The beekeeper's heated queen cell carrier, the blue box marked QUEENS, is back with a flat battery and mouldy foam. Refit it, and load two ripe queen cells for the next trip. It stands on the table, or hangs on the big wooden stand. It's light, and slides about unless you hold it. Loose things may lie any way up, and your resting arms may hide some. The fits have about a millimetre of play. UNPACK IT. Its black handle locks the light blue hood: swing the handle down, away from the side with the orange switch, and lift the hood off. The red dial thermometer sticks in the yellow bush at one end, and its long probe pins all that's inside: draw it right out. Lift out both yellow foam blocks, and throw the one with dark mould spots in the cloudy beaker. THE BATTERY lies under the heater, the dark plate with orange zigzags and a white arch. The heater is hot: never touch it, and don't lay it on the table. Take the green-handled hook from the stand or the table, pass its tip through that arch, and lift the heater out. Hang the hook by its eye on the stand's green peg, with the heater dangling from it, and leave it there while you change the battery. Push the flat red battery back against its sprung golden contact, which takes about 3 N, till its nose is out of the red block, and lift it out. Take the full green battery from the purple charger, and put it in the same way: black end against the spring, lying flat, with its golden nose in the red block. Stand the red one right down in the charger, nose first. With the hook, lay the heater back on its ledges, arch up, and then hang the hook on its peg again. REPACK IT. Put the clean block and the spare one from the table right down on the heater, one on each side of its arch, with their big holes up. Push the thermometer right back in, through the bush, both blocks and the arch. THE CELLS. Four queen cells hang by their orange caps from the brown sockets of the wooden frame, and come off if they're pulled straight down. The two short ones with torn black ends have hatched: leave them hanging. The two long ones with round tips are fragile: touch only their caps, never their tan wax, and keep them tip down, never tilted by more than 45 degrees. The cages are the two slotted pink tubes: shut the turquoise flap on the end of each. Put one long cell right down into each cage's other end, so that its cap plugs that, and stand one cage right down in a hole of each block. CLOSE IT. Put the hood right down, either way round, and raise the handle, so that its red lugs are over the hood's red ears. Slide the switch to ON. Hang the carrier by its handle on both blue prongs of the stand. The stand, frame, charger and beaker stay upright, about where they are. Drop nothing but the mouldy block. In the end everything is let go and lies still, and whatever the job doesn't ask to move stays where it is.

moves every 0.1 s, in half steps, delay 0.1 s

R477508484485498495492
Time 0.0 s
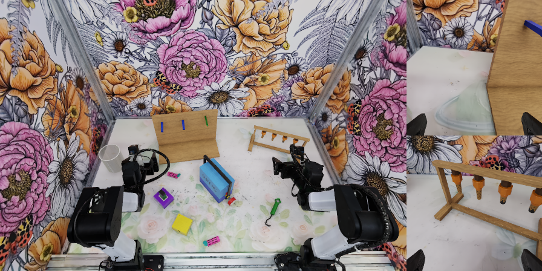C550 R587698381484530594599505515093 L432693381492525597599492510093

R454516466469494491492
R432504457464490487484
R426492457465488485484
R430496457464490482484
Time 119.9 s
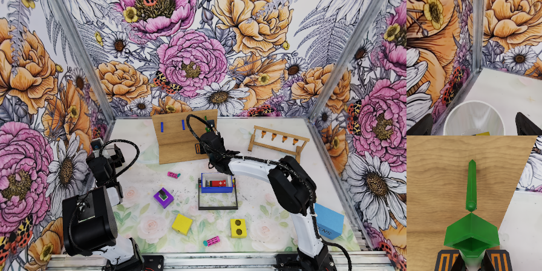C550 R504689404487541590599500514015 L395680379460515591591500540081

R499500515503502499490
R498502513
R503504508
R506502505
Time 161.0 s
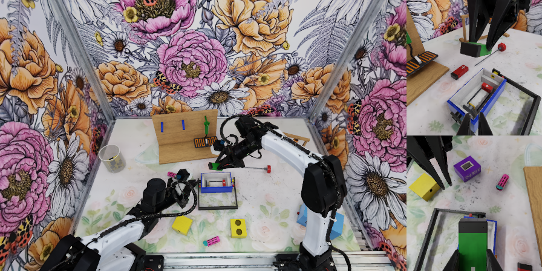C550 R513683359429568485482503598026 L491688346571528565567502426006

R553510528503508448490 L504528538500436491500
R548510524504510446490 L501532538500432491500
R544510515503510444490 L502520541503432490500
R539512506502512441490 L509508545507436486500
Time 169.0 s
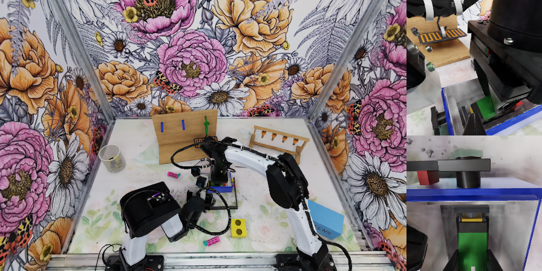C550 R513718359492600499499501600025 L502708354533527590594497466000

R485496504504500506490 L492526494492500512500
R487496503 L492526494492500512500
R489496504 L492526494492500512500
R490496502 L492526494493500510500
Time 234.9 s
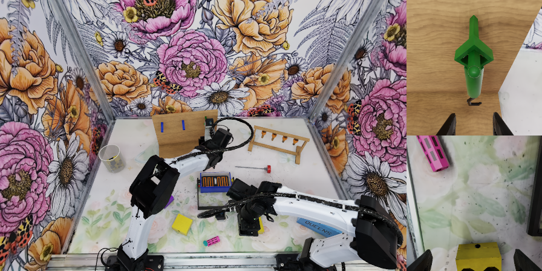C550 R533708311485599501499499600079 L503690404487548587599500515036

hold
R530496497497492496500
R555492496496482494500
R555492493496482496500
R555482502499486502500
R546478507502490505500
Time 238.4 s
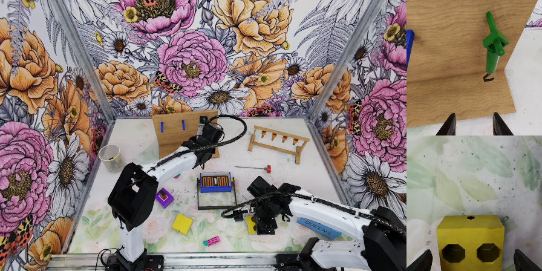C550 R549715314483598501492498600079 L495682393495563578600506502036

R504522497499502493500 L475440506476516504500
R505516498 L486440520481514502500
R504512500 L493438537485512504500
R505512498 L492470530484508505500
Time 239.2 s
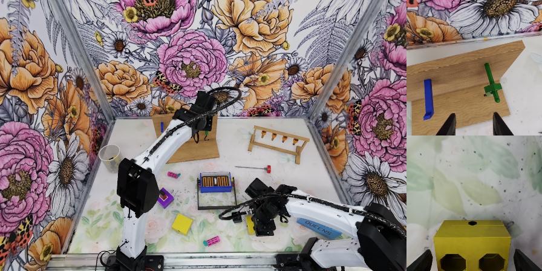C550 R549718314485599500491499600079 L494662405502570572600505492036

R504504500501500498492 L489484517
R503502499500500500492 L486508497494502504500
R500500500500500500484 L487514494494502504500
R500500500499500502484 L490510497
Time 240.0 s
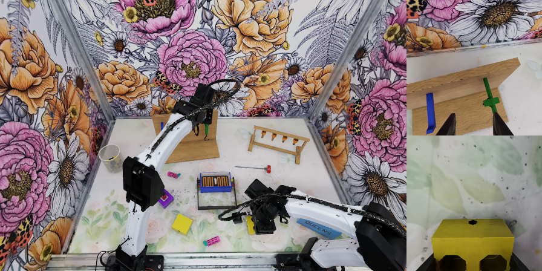C550 R549719314486599500492499600062 L494659408503570572600504491036

R504480491496498498492 L496494498
R510462485493496496490 L499494497
R504440496493498496490 L501492498
R496422509494498499490 L500490500
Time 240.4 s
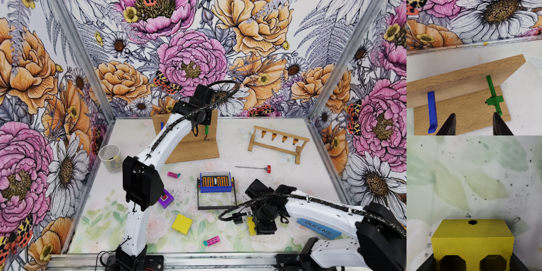C550 R550717313488599499492500600062 L493661408503571571599505491036

R480416528494498504490 L500488500
R476420535493500505490 L500488500
R474428534489498504490 L500490500
R471436537489498504490 L500490500
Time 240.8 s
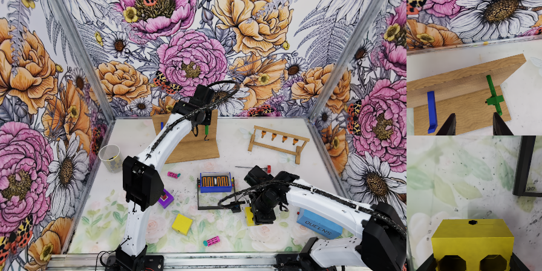C550 R546705319485599499493500600062 L493661408503571571599505491036

R464438540490498506490 L500490500
R462440546491498509490 L500490500
R471454532492498507490 L500490500
R470466539489500508490 L500490500
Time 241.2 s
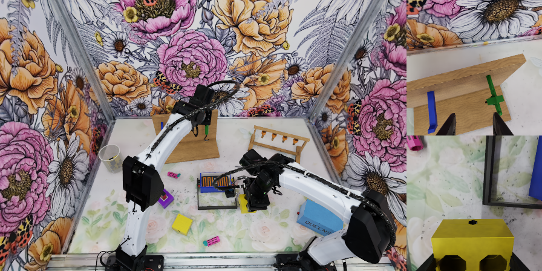C550 R540696328481598497493502600062 L493661408503571571599505491036

R467474544487502509490 L500490500
R460476558486502511490 L500492500
R455478565488502512490 L500496500
R453480564488502512490
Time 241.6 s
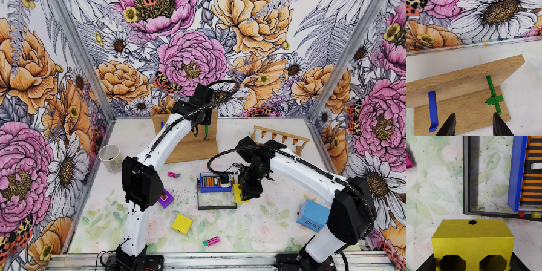C550 R535694337478597493496506600062 L493660408503570571600505491036

R455484565488502510490
R456490563491502509490
R461494557494500508490
R465498548496500509490
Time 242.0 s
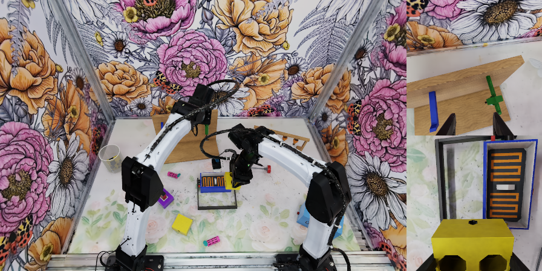C550 R527693350473596490497509600062 L493659408503570571600504491036

R472498540496500507490
R477496533496500507490
R484494523497498505490
R488500514
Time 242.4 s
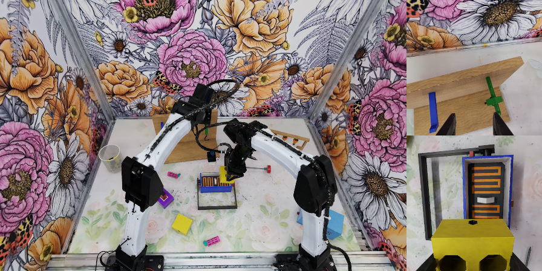C550 R523694357471595490498509600062 L493659408503570572600504491036

R491506509495498502490
R492510507
R491512509
R493510510
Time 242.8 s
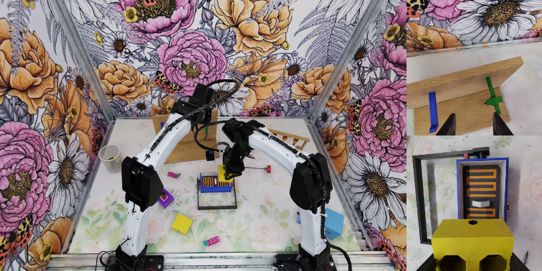C550 R522696358471595489498511599062 L493659408503570572600504491036

R492508512496500503490
R489508513
R489502513
R491496509
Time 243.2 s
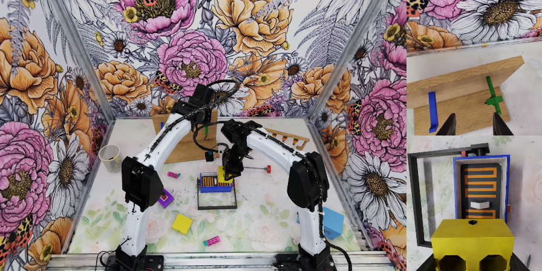C550 R521699359472595488498512599062 L493659408503570571600504491036

R492492507
R492492507
R495492506
R495492506
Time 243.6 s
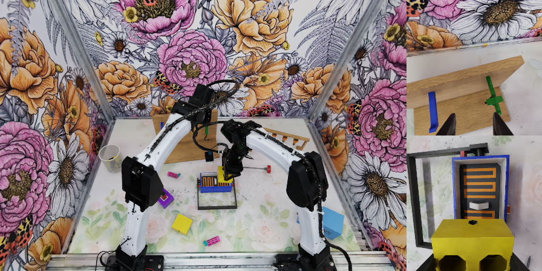C550 R521699359472595488498512599062 L493659408503570571600504491036

R496494504
hold
hold
hold
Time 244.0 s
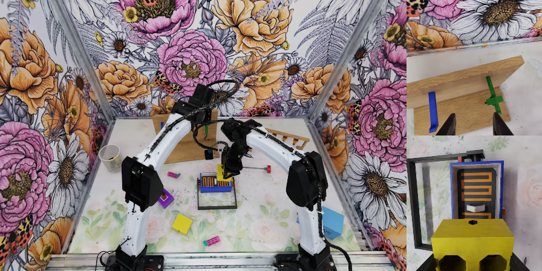C550 R520698360470595488498512599062 L493659408503570571600504491036

hold
hold
hold
hold
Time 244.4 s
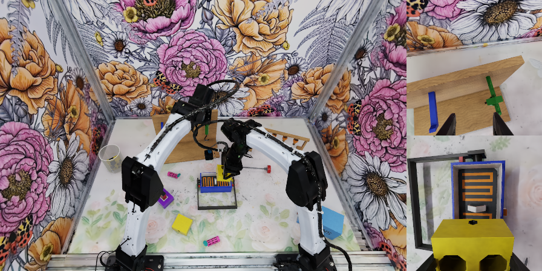C550 R520698360470595488497512599062 L493659408503570571600504491036

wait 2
R497510501
R493520501504498500490
R496530496501498498490
R500540491499496497490
R502530492
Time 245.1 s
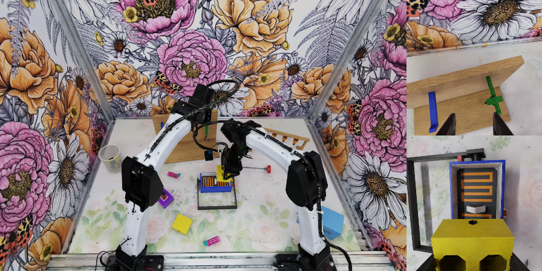C550 R520700360470595487497512599062 L493659408503570571600504491036

R501522494
R499514497
R500512496
R499518497
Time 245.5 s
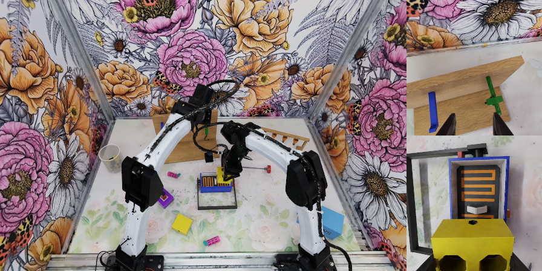C550 R520701360470595487497513599062 L493659408503570571600504491036

R496526498503500499490
R497528496
R499528497501500498490
R498516499
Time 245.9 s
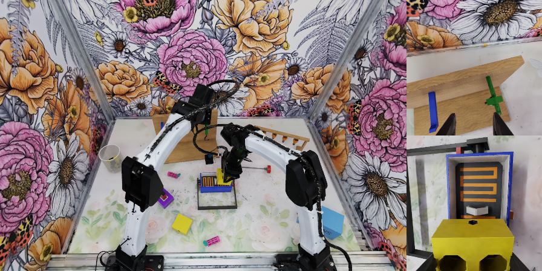C550 R521705359471595487497513599062 L493659408503570571600504491036

R496508500
R503508504
R510508507
R514508512
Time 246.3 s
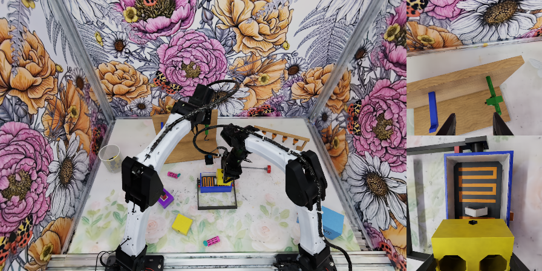C550 R521705360471595487496512599062 L493659408503570571600504491036

R513506513
R512504512
R507500508
R505506512508502493490
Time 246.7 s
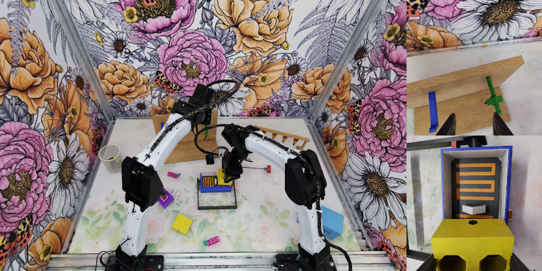C550 R522706360470595486496513599062 L493659408503570571600504491036

R504514515515504487490
R502518514520506481490
R504524511525506477490
R504520506524506478490
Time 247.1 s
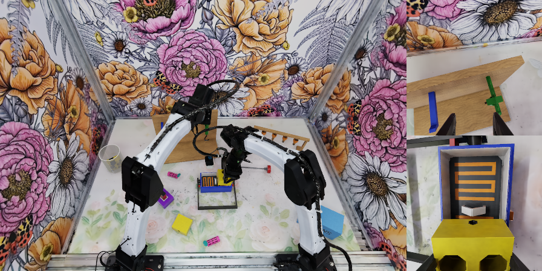C550 R521708360474596489496511599062 L493659408503570571600504491036

R504510504520506483490
R504504502515504487490
R504506497512504488490
R502508492512502490490
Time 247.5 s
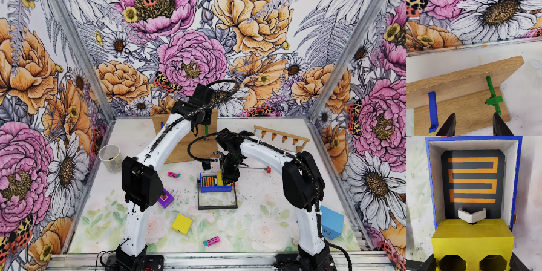C550 R521710360481598495496504600062 L493659408503570571600504491036

R502506492509502491490
R502506492505502494490
R501504494504502496490
R501504494
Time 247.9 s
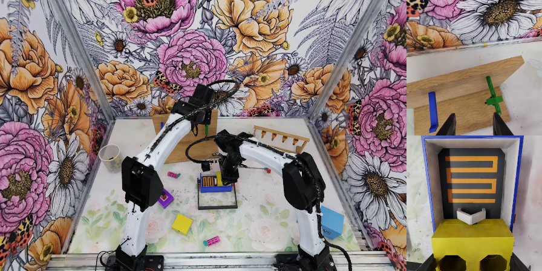C550 R521711360483599498496501600062 L493659408503570571600504491036

R502504492
R504504493
R503504495
R503502495
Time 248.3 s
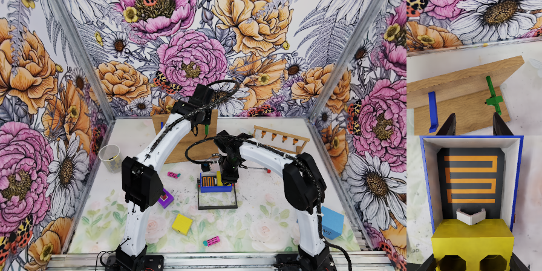C550 R521711360484599500496499600062 L493659408503570571600504491036

R501502494
R502502496
R502504496
R502504496
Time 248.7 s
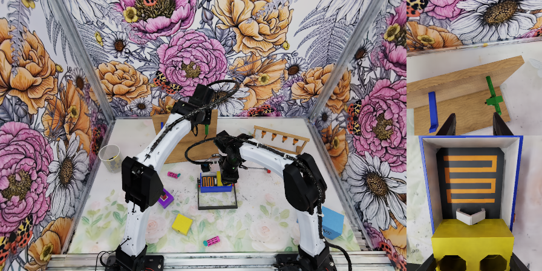C550 R521711360484599501497498600062 L493659408503570571600504491036

R502502496
R502504496
R502502496
R502502496
R502502496
R502502496498500499514 L478496500503494499500
R502502496498500499510 L455494500504490497500
R507484490496502496507 L428494498504484497500
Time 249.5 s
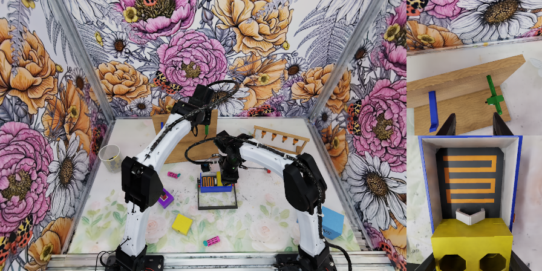C550 R521711360485599501497499600068 L492660408503571571600505492036

R510462489494502495500 L411486499505482498500
R512452486493500492500 L425484499507482499500
R501438498497508496500 L426486497505484498500
R487430513506514501500 L426492497505482498500
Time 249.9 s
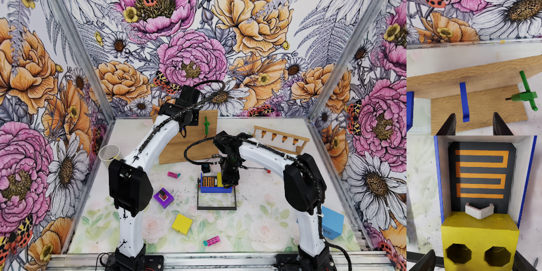C550 R522709357488599497499503600072 L479660406497571571600505500036

R484434519510516503500 L428498496503484499500
R470452497508520502500 L436496498503484499500
R460470472507522499500 L447494499504486500500
R451478458505524498500 L453496499503488499500
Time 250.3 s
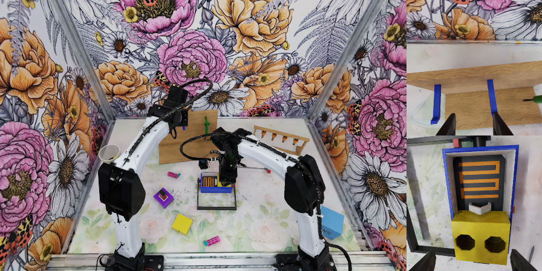C550 R519703355490599498506503600072 L468660405491571570600505508036

R448480452505524498500 L467496499503492499500
R451480454507528499500 L480494504504494500500
R452482452507530499500 L494496504
R467480472509524500500 L500496504
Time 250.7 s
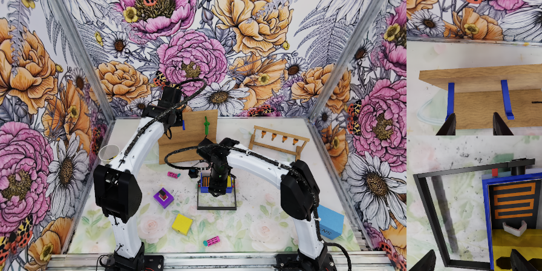C550 R511704344494600497515504599072 L463660404489571570599505511036

R462476472508524502500 L500496504
R460478469509524500500 L500496504
R449480459507526499500 L500496504
R455478473508520502500
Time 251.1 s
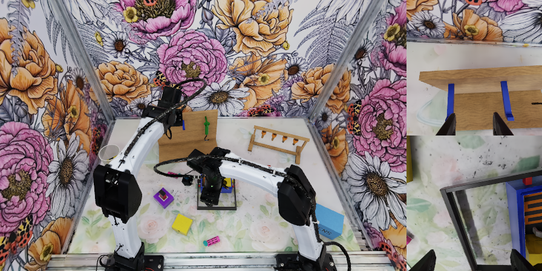C550 R506704334498600497525503597072 L463660404489570570599505511036

R451482473506520501500
R452488470504524500500
R443492461505526498500
R455490473506520501500
